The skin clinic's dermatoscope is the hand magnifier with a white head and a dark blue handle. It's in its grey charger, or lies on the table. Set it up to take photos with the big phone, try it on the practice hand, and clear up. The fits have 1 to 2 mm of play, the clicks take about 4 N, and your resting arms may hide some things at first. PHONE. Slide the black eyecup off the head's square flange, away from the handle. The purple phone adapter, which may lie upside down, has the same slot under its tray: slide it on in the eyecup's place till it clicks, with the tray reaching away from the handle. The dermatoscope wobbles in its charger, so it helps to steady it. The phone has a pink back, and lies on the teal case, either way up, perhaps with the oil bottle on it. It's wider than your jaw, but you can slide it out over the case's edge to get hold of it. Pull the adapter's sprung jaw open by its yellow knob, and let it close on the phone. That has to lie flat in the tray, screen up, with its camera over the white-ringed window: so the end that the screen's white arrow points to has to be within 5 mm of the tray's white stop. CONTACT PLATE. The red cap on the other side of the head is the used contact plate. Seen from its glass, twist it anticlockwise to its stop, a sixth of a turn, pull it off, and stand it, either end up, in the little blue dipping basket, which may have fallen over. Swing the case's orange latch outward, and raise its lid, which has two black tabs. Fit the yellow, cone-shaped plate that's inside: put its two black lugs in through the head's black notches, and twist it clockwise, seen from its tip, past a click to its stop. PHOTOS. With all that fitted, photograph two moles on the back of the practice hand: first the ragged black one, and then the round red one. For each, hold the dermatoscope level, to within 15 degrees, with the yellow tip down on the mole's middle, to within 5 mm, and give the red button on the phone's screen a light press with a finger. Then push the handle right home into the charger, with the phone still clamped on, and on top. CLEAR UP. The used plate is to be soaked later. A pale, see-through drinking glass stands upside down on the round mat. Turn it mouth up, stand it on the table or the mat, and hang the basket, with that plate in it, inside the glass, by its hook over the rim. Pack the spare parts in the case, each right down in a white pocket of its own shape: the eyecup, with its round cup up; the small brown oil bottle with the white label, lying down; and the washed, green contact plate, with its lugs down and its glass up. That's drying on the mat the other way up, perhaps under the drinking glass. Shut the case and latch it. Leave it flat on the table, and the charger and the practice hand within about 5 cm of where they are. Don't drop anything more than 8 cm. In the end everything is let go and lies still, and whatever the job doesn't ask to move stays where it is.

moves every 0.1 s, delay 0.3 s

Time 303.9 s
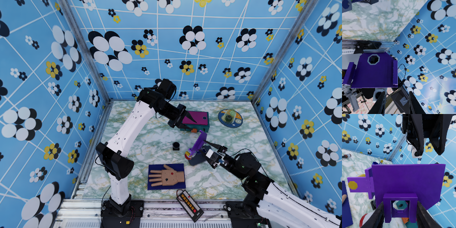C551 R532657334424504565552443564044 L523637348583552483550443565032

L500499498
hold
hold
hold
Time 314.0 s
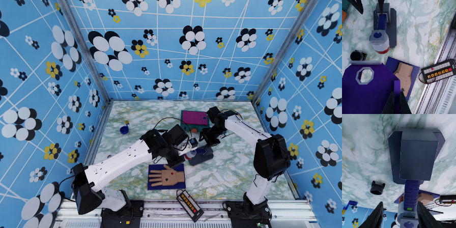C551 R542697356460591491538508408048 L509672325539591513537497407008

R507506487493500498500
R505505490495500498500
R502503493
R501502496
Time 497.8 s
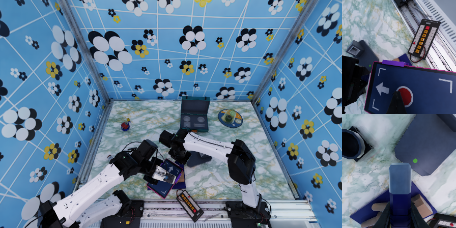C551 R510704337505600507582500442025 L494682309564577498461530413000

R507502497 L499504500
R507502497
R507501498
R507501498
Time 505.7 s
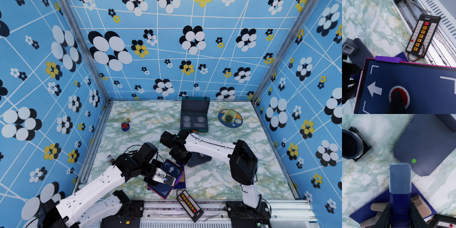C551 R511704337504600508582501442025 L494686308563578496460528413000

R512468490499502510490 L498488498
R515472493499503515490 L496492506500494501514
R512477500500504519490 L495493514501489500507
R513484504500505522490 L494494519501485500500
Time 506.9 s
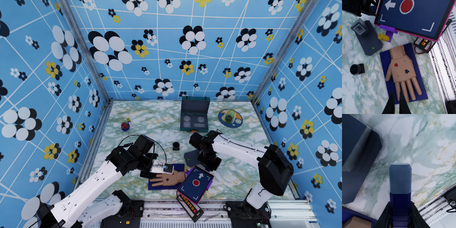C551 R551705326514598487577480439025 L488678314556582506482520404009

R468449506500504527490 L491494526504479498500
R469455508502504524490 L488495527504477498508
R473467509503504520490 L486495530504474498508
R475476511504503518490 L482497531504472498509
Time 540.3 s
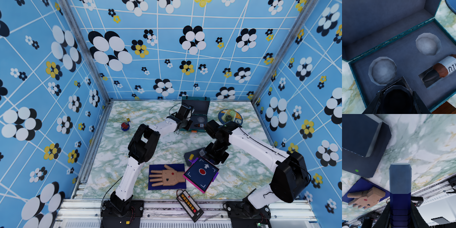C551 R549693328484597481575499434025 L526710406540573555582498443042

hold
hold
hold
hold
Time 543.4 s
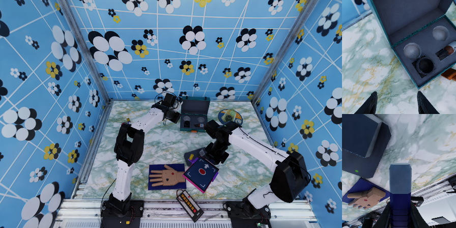C551 R548694328484597480574498433025 L505693406536580547580499440055

R469500519500514506490 L468472492500506501505
R464502522499516506490 L462474490498507501500
R470501518500512506490 L471475492500505500500
R470501518500513506490 L468476493500505500500
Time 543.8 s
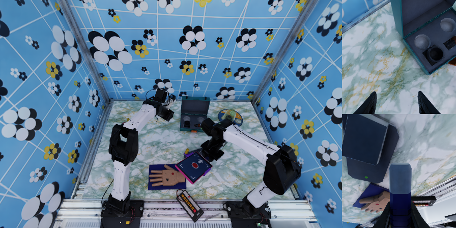C551 R544696333481596480565497424025 L493689406535583544579499438058

R468499519500514506490 L468479491500506501500
R462501525500516507490 L462480490499507501500
R466500523502512507490 L471480492500505500500
R475501519502510507490 L469483492500505501500
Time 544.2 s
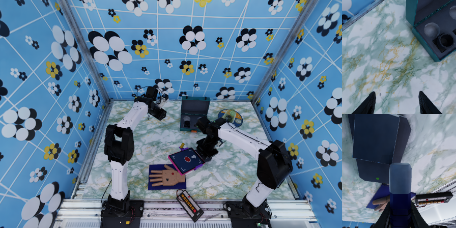C551 R538698337478595480554495416025 L482688405534585540577499436060

R482501515502508506490 L469486491499506501500
R483502516502507506490 L464488491498507501500
R485502514502505505490 L473488492499506500500
R491503513502504505490 L470495492498506501500
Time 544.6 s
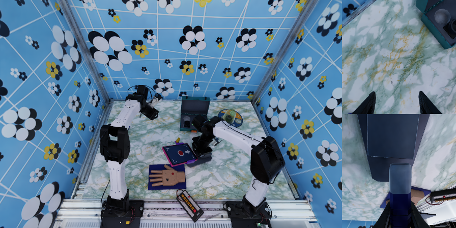C551 R532700342473595483544496410025 L470687405533587536575499434060

R496502513502502505490 L471503490496507501500
R499504512502501505490 L465506490495507501500
R500504510502501504490 L474507493496505500500
R498504507502500503490 L471512492494505501500
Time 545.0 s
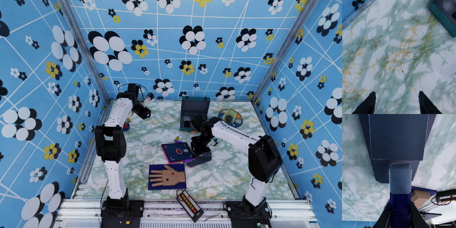C551 R530702344472594483540496408025 L459685404531588534573501432060

R496503505502499503490 L472514491494506501500
R496502505502499502490 L466516492493507501500
R496502505502499502490 L475512492494505500500
R496502504 L472513491494505500500
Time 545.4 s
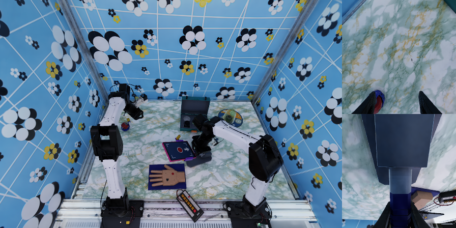C551 R531702346470594484538497408025 L448687404530590531571502429060

R496502504 L472513490494506500500
R497501503 L469514491494506501500
R498501502 L475513491494505500500
L478512489494504500500
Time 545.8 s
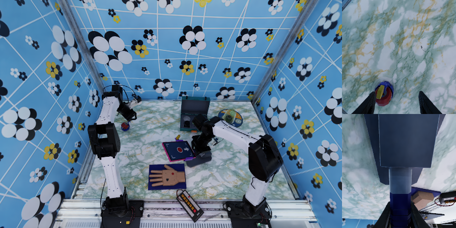C551 R531703346469594485539498408025 L437690404528592527568501427060

L483510490494504500500
L485508491494504500500
L485508491494503500500
L487509489494502499500
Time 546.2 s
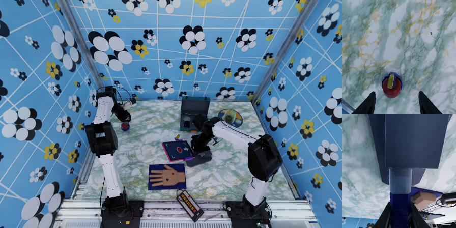C551 R530703347468594486539499408025 L428694404527593524565501424060

L489509489494502499500
L491508490494502499500
L492507491495501500500
L492507490495501500500
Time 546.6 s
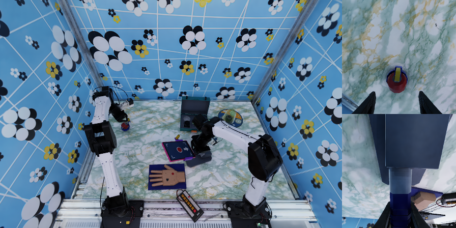C551 R530703347468594486539499408025 L423695404526594522563500422060

L492507489494501500500
L493507490495500499500
L495506491495500499500
L498506490495500499500
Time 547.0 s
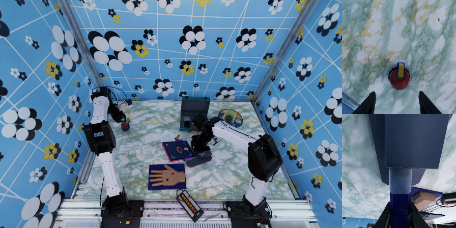C551 R530703347468594486539499408025 L421696404526594521562500421060

L500505491495500499500
L500505491495500499500
L500505492495499499500
L500505493496499499500
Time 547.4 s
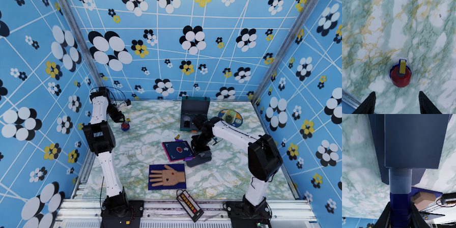C551 R530703347468594486539499408025 L419696403526595520561500421060

L500503495
L499501497
L499501498
hold
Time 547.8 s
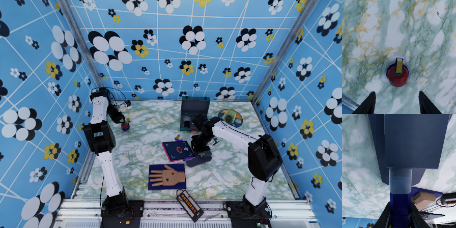C551 R530703347468594486539499408025 L419697402526595517561497421060

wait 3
L502510501498500503500
L503518502496500506500
L504526503495499508500
L505532505494499509500
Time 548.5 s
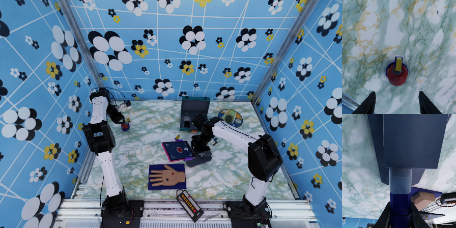C551 R530703347468594485539499408025 L419697401526595516561496421060

L506526505496499507500
L504522507497499507500
L502518506498499506500
L501515506499499505500
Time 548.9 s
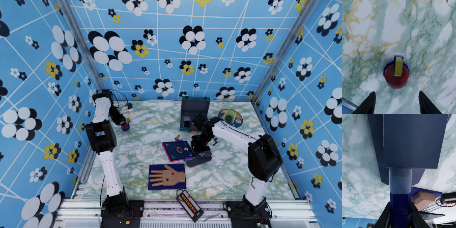C551 R530703347468594485539499408025 L419703401520597511562496422060

L502514506500499503500
L504513506
L504513505
L505514504
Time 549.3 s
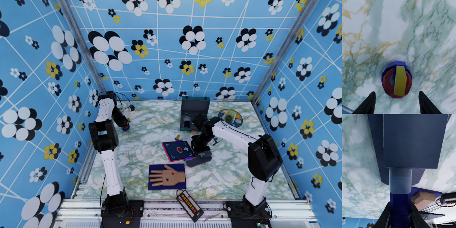C551 R530703347468594485539499408025 L419708402515599508563497422060

L505514505
L506515505
L505511505
L505508504
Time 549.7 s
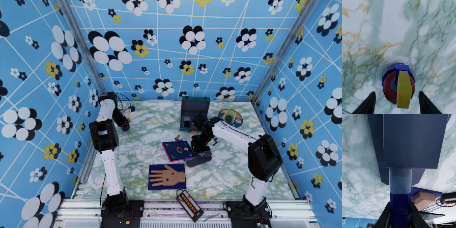C551 R530703347468594485539499408025 L419711402514599508563497423060

L505506503
L505505503
L505506503
L505505502
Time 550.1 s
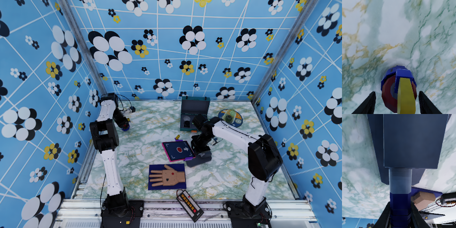C551 R530703347468594485539499408025 L419713402514599508563498423060

L504505502500501500460
L502504501500500500460
L500502501500500500460
L500502501500500500460
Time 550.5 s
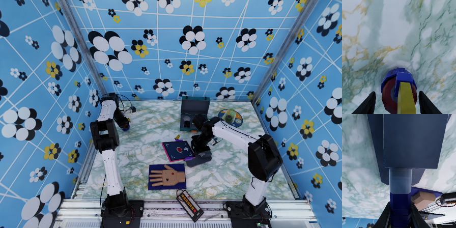C551 R530703347468594485539499408025 L420713403514599509563498422052

L500502500500500500460
hold
hold
hold
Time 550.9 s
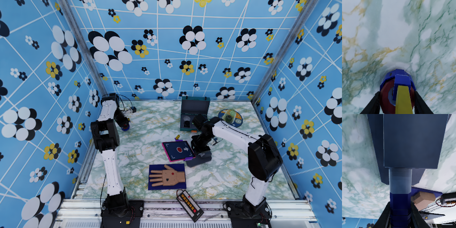C551 R530703347468594485539499408025 L420713403514599509563498422045

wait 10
L500494500
L499486499
L498483499505497497490
L497480498510494494490
L498480498516490490490
L499479500519488486490
L498478503522486484490
L498477506523486484490
L498477507524486485490
L498476508524486485490
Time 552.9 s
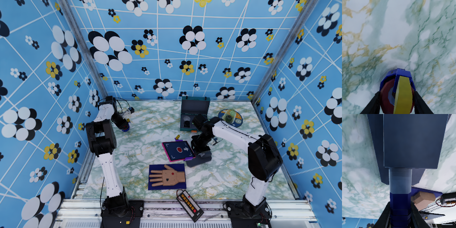C551 R530703347468594485539499408025 L420713401519596521570502428045

L498476508524487485490
L499476508525487484490
L498473510526487485490
L498471510526487485490
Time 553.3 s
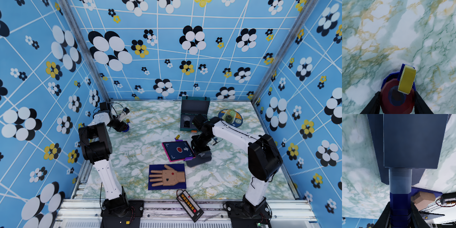C551 R530703347468594485539499408025 L419712400527586543580505440045

L497470510526487485490
L497468510526487485490
L499470512524490488490
L501472514522492490490
